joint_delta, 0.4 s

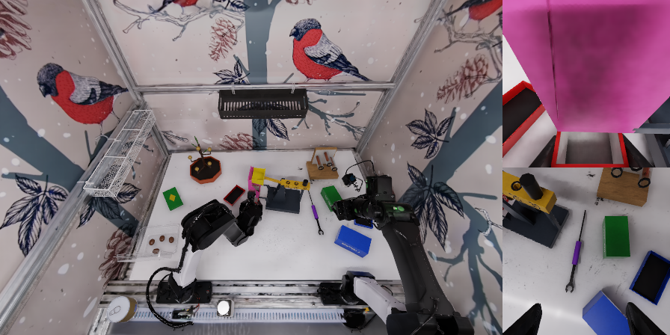R joints -5 58 60 -59 -11 -17, 255 -292 216, 55 15 -82, 27 -96 0, 76. L joints -46 120 42 51 -35 -17, 379 49 30, 92 -12 -37, -13 -99 0, 52. Camera -121 34 899, 64 2 -77, 1 -100 -2

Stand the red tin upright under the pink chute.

R500500500500500500501 L501503504502512508490
